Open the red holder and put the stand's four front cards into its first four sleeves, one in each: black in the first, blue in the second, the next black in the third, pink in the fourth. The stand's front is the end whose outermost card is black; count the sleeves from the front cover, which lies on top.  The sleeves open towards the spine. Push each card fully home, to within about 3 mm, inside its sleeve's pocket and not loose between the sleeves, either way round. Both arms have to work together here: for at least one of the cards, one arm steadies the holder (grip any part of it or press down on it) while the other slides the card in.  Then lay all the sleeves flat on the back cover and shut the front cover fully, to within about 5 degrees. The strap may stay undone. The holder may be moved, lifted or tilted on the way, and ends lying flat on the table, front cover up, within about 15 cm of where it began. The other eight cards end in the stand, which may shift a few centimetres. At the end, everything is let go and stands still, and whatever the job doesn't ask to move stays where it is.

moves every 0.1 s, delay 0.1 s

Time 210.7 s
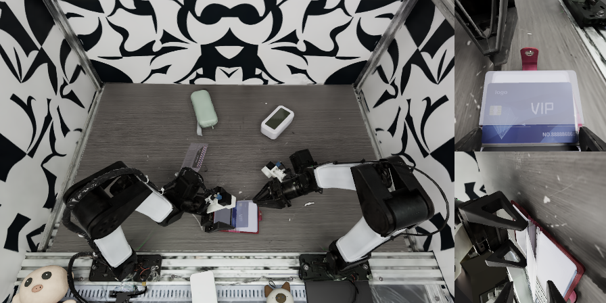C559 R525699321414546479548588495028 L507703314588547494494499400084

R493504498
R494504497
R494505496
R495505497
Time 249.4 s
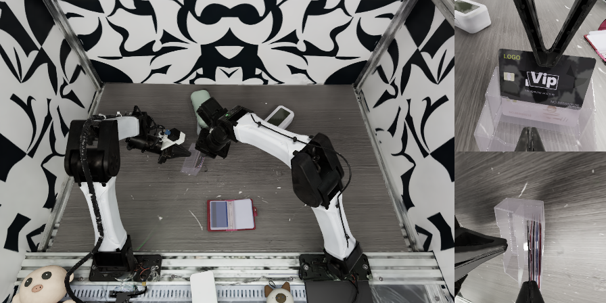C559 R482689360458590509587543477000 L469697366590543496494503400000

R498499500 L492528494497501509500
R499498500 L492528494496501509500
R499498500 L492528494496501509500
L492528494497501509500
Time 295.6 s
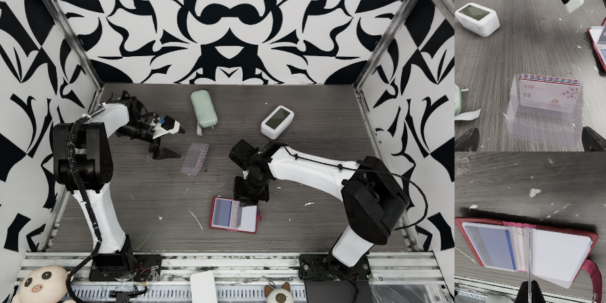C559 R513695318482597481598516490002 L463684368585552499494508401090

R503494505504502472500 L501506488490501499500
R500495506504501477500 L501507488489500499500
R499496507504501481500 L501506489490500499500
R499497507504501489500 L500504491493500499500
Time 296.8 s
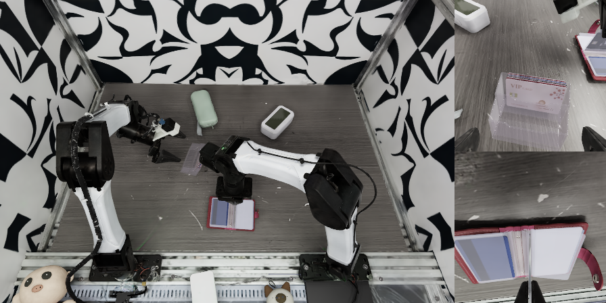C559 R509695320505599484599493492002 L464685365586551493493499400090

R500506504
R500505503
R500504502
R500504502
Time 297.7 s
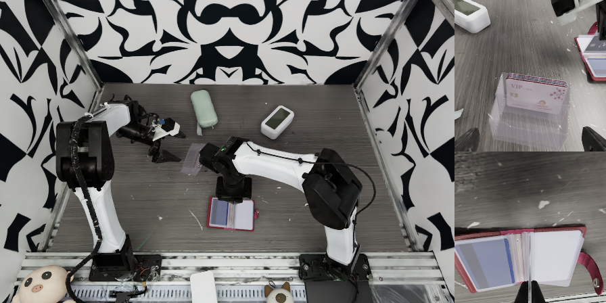C559 R509696321506599486599493492002 L464685365586551493493499400090

hold
hold
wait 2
R495501501500500500509
R491502501
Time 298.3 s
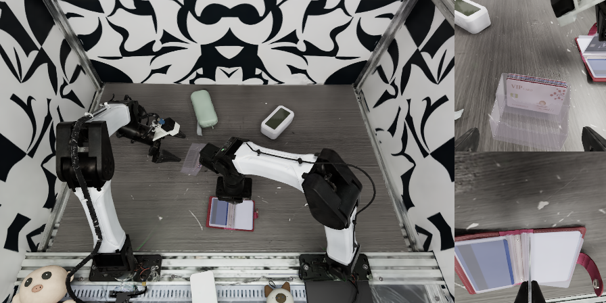C559 R509697321506599486599493491002 L464685365586551493493499400090

R488502501
R485501502
R483500502
R484500502
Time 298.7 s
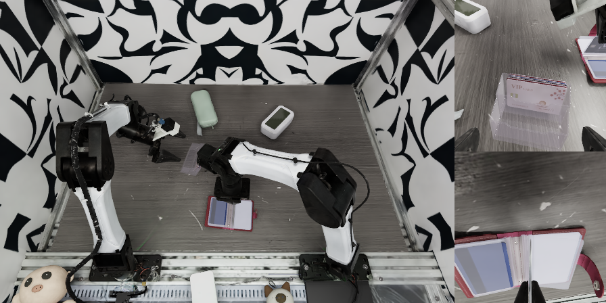C559 R507697321508599485599491490002 L464685365586551493493499400090

R485500501
R485501501
R485501501
R487501501500498502500
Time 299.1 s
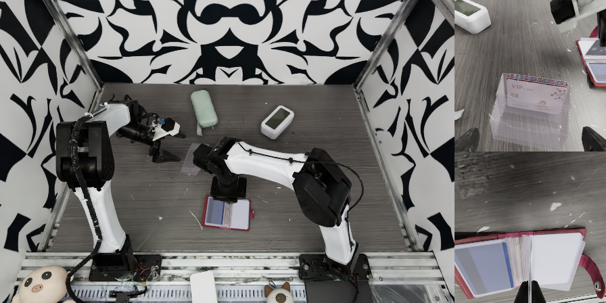C559 R505697321508599486599491490002 L464685365586551493493499400090

R490501500500498502500
R491501500500498502500
R492501500500498503500
R492501500500498503500
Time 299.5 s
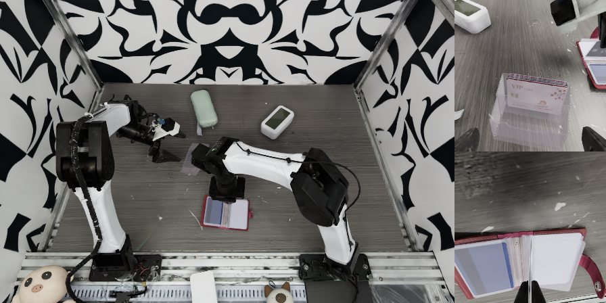C559 R504698321508599486599490490002 L464685365586551493493499400090

R492501500500498502500
R492501500500498502500
R493501500
R495501500
R496501500
R497501500
R485502502500499504524 L500500500500500500460
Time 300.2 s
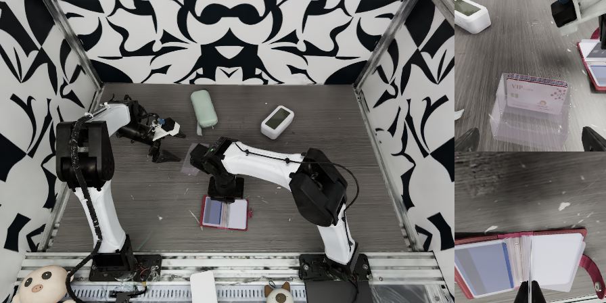C559 R503698321508599486599491490002 L464685365586551493493499400090

R472504503500499507524 L500500500500500500460
R471504503501499510514 L500500500500500500460
R477499502501499512500 L500500500500500500460
R485496501501500512500 L500500500500500500460
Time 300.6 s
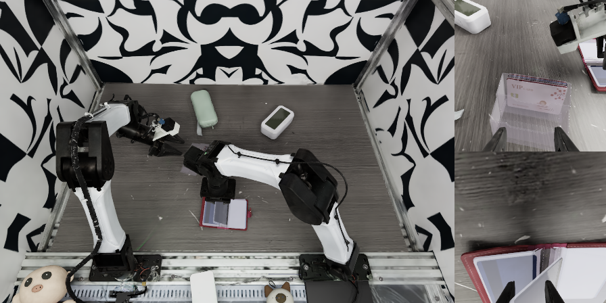C559 R496702322501599487600497492026 L464685365586551493493499400022

R486499501500500513500 L500500500500500500478
R484498502501500515500
R482500502500500515500
R483504501500500515500
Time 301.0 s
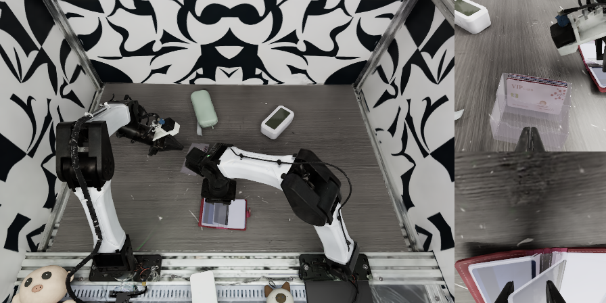C559 R496703322497599488600502491028 L464685365586551493493499400000

R484508501500500514500
R487510500499500511500
R489512499498500508500
R490505498497499506500
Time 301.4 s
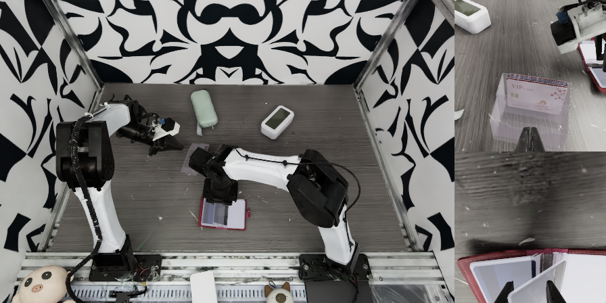C559 R496703322493599489599506491028 L464685365586551493493499400000

R491499498497499506500
R491499498497499506500
R492494498497499506500
R492491498497499506500
R492488498497499507500
R493485498497499507500
R493482498498499507500
R494480499498499506500
R494477499498499506500
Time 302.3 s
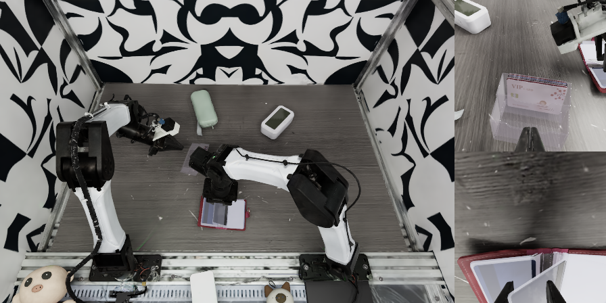C559 R495703322492599488599507491028 L464685365586551493493499400000

R496478500499499506500
R499479500500499504500
R502481501
R502481501
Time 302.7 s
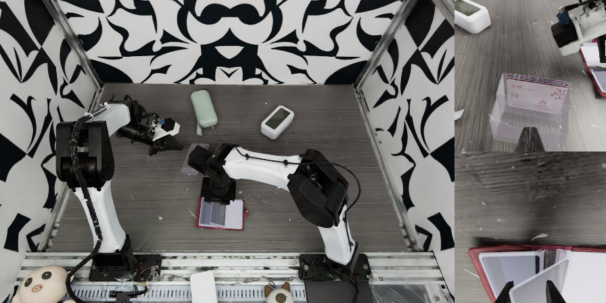C559 R493702322488599487599511491028 L464685365586551493493499400000

R502481501
R502481501
R502482500
R503484500
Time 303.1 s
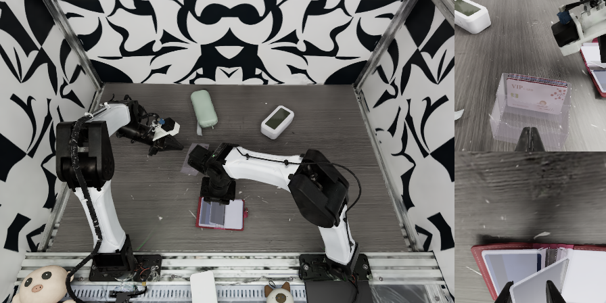C559 R493700322487598487599512492028 L464685365586551493493499400000

R504490499
R504496500
R503501500
R502503500
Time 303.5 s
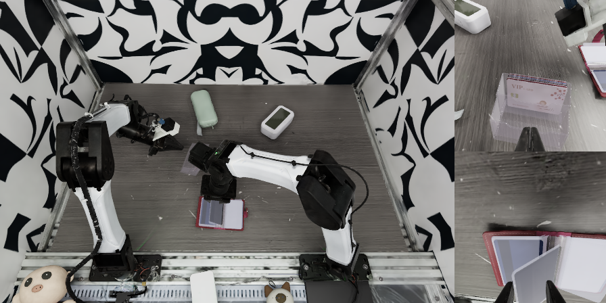C559 R493697321485598488599514493028 L464685365586551493493499400000

R501502501
R500502501
R500503501
R500502501
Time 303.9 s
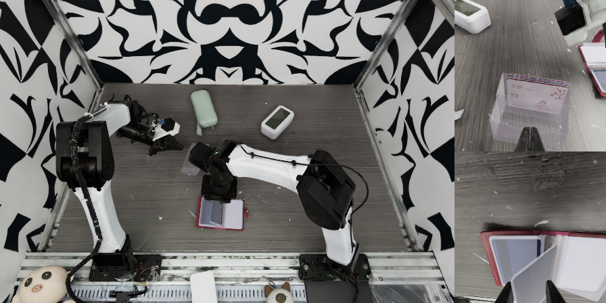C559 R493697321486598487599513492028 L464685365586551493493499400000

R500502501
R500502501
R500502500
R500502500
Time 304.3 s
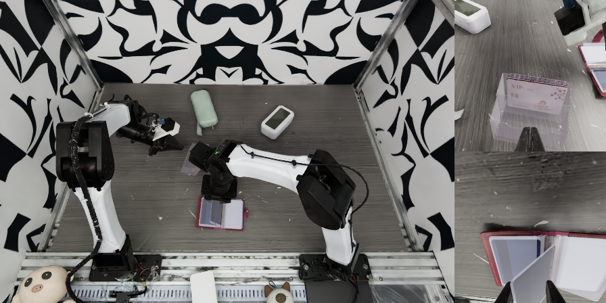C559 R493697322486598487599513492028 L464685365586551493493499400000

R500502500
R500502500
R500502500
R500502500
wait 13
R497500499506501499540
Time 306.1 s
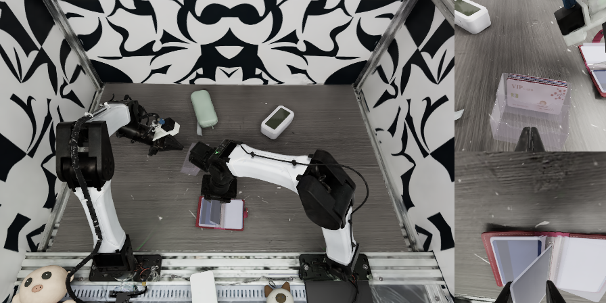C559 R493697322486598488599514492027 L464685365586551493493499400000

R494498498513502499540
R489494497513502499525
R483488494510501500505
R476481497507501502500
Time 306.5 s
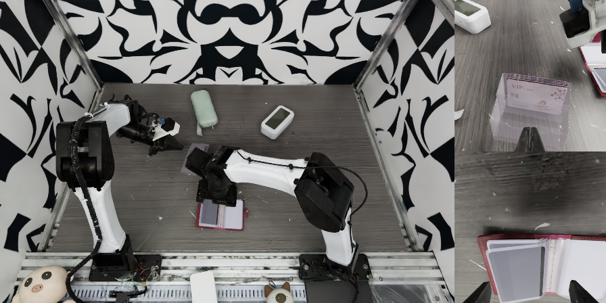C559 R491699320489599494599511493070 L464685365586551493493499400000

R473479500505502502500
R476486498503502500500
R483496493
R491506491501500497500
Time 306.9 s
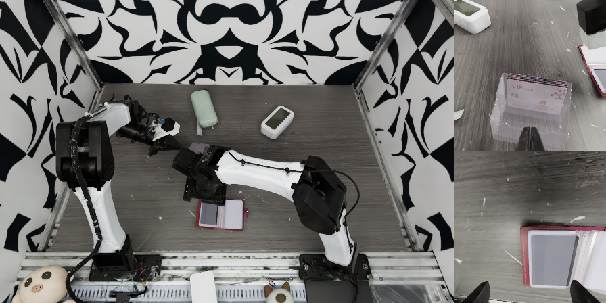C559 R483694321484599499598516492070 L464685365586551493493499400000

R495510493501500497500
R496512495
R495515497
R495517497
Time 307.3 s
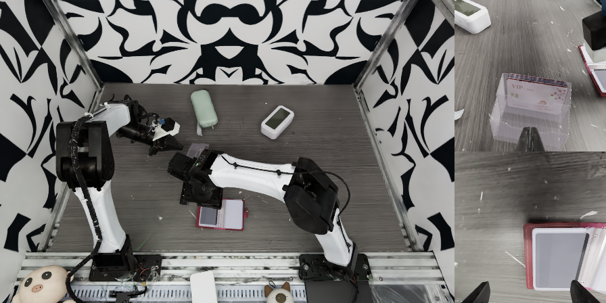C559 R481697319486599498599514492070 L464685365586551493493499400000

R496520497
R496519497
R495518498
R496514498
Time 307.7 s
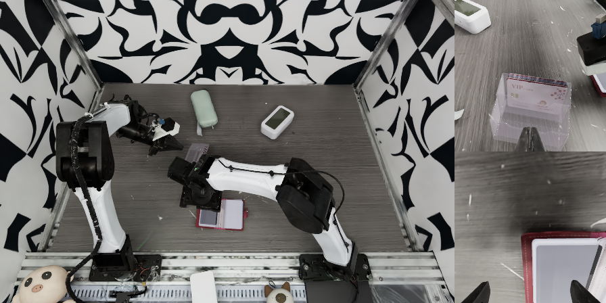C559 R480702319486599497599513492070 L464685365586551493493499400000

R497511498
R498506498
R499505498
R503500497
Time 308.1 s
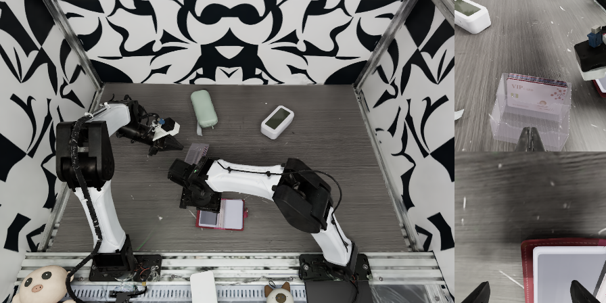C559 R480704319486599497599514492070 L464685365586551493493499400000

R506494497
R513490497
R519485496
R521485496
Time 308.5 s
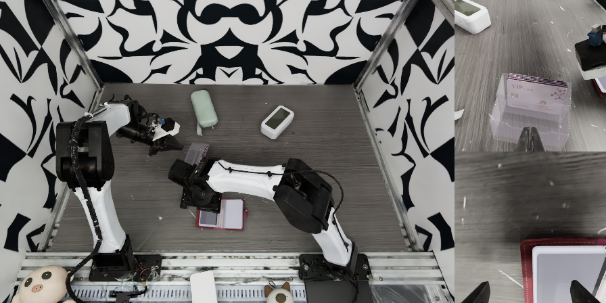C559 R482704318487599497599513492070 L464685365586551493493499400000

R516484498
R511482501503500501500
R511482502503499502500
R509482502503499502500
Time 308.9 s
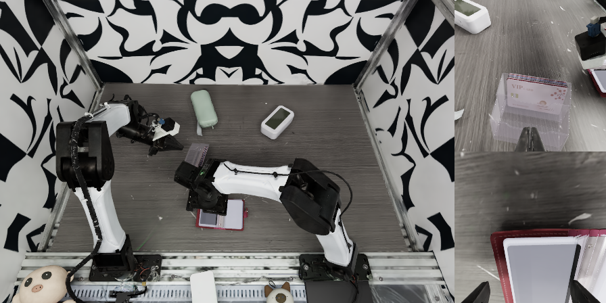C559 R486704316489599496599511491070 L464685365586551493493499400000

R506483502503499502500
R502484502503499503500
R502485502503499502500
R501485502503499502500
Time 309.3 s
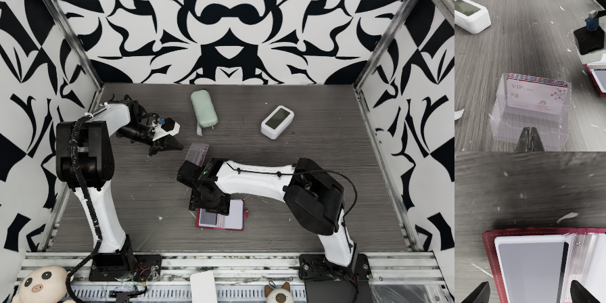C559 R488704317489599496599511491070 L464685365586551493493499400000

R500484502503499503500
R501486502503499502500
R502491501
R502499500
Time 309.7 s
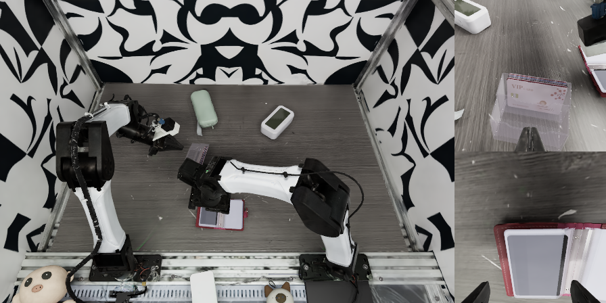C559 R487700317485599499599514492070 L464685365586551493493499400000

R503503499
R502504499
R501503499
R501503499
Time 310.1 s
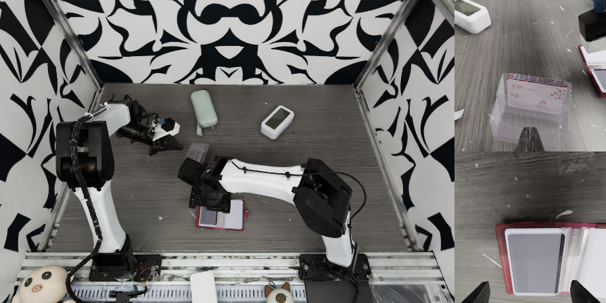C559 R488699317486599500599514492070 L464685365586551493493499400000

R500503499
R500503499
R500503499
R500503499
R500502500
R500502500
R500502500
R500502500
R500502500
R500502500
R500502500
R500502500
R500502500
R500500499500500500470
R499497500500500500470
R499493500500500500484
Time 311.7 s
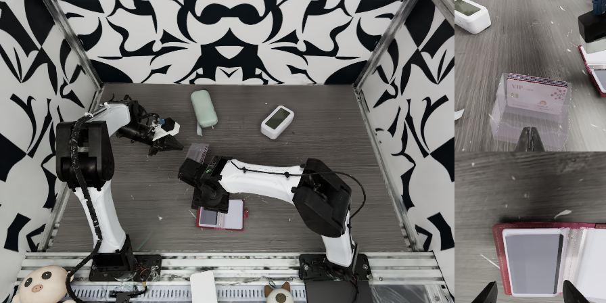C559 R488700317487599499599513492042 L464685365586551493493499400000

R500489500
R499481501
R497473502
R494464513501501505500
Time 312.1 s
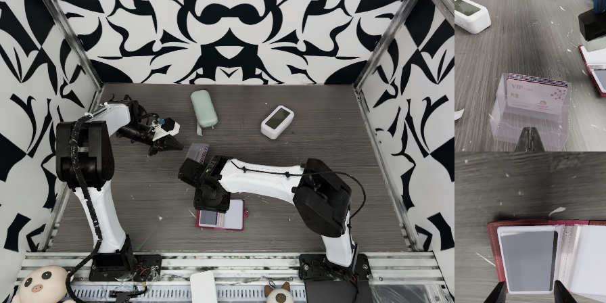C559 R489698317488599498599511492041 L464685365586551493493499400000

R495460523501502507500
R496457531502503509500
R497463525501503508500
R495469526501503509500
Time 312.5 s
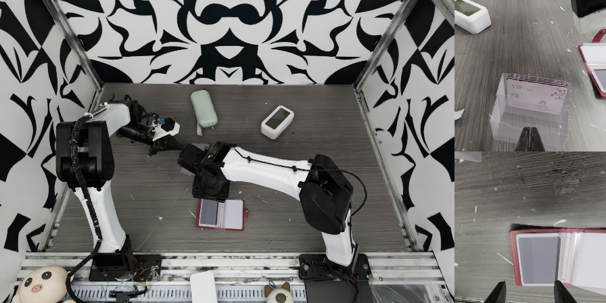C559 R488690326484599501598516488041 L464685365586551493493499400000

R493473529501503511500
R491474537501504513500
R491479532501503512500
R489481535502503512500
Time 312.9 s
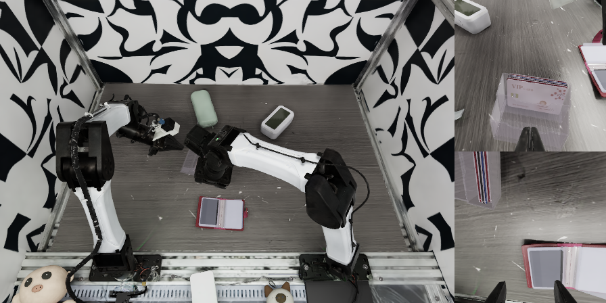C559 R488684336476597503596524482041 L464685365586551493493499400000

R486485535502502513500
R484484538502502513500
R485484534502502513500
R487487531502502512500
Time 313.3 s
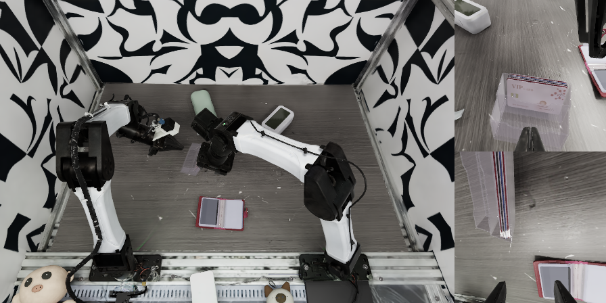C559 R487683345471596504593529479041 L464685365586551493493499400000

R487491525502501510500
R486494522502500509500
R486494520503500509500
R488492518503500508500
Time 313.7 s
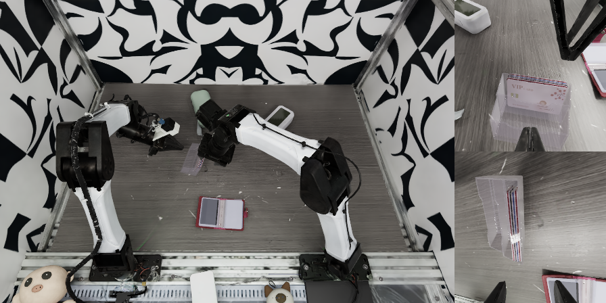C559 R487684352466594506591534476041 L464685365586551493493499400000

R488490517503500508500
R488490516503500508500
R489491516503500508500
R489491515502499508500
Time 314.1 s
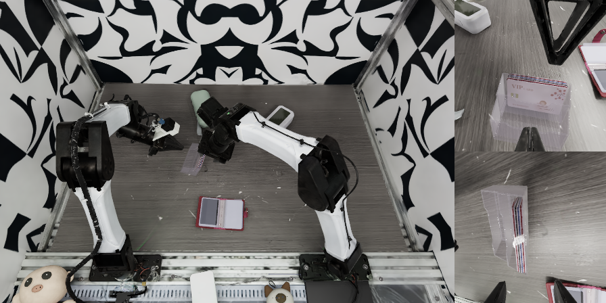C559 R486685355464593507590536475041 L464685365586551493493499400000

R489491514502499507500
R489490512503499506500
R490489509503499506500
R490488507503499506500
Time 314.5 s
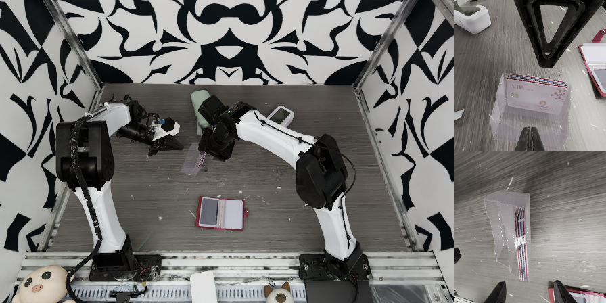C559 R486685357463593507589537475041 L464685365586551493493499400000

R490488506503499506500
R491489506502499506500
R491489506502499506500
R492489505502499505500
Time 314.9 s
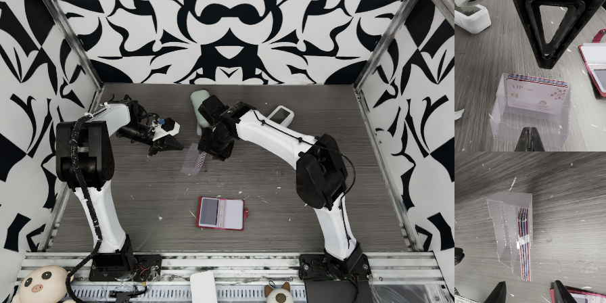C559 R485685358461592507589539475041 L464685365586551493493499400000

R494491505502500504500
R497494503
R499498501
hold
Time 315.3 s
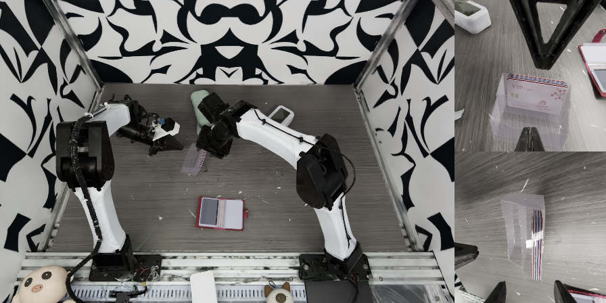C559 R483683359458590508587543476041 L464685365586551493493499400000

hold
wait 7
R502501501 L507509501
R502503502 L515518503
R503505503 L521526505500501500500
